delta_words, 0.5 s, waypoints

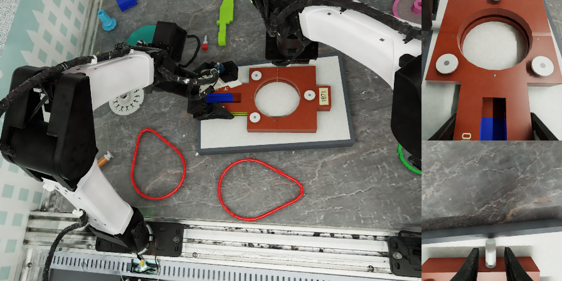R 54 649 412, 2 96 27, 100 0 -9, 30. L -91 666 326, 71 71 -5, -7 0 -100, 72. Camera 712, -19 93 32, 98 20 0

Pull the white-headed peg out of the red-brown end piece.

R left 1 down 10 tipaway 0 open 1 L close 41
